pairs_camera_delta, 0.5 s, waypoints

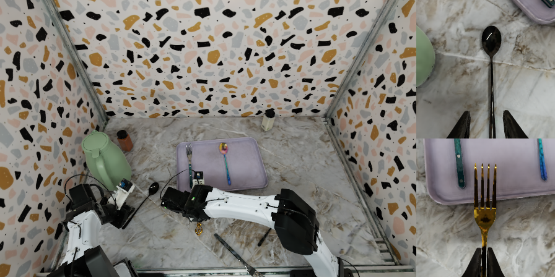R -29 238 846, 4 17 98, 100 1 -4, 6. L -290 248 841, 28 10 95, 88 38 -30, 40. Camera 875, 0 -64 -77

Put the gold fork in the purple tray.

R: position x=+42 y=-132 z=+99 rotation rx=-1.0 ry=-5.7 rz=-5.9 grip=-6 | L: position x=+17 y=+14 z=+52 rotation rx=+2.1 ry=+1.9 rz=-0.1 grip=+1
